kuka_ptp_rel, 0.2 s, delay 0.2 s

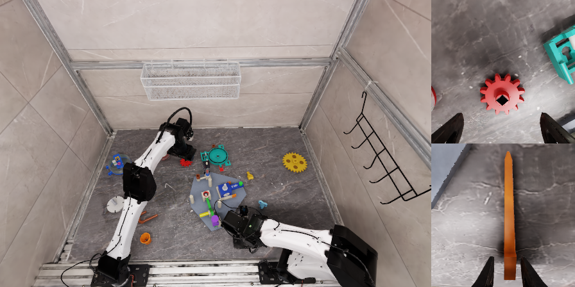R joints 58 70 31 -45 7 56, 112 -159 25, 15 2 -99, 3 -100 -1, 30. L joints -21 150 145 -76 1 1, 504 107 57, 16 -7 -98, -37 -93 0, 82. Camera -104 -50 896, 64 0 -77, -2 -100 -1

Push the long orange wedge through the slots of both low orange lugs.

R: PTP_REL {A1 -0.10, A2 0.08, A3 0.01, A4 -0.13, A5 -0.12, A6 -0.13}
L: GRIP(82.9)
